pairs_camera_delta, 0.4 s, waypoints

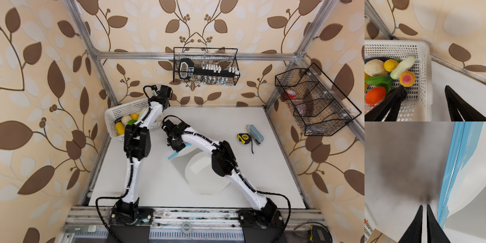R -47 160 987, -15 47 87, 61 74 -30, 7. L -160 -109 1021, -32 -9 94, 90 -34 28, 77. Camera 889, 0 -63 -78

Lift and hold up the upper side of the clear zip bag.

R: position x=+3 y=+3 z=+15 rotation rx=-0.3 ry=-0.1 rz=-0.4 grip=-1 | L: position x=+0 y=+0 z=+0 rotation rx=+0.1 ry=+0.3 rz=+0.3
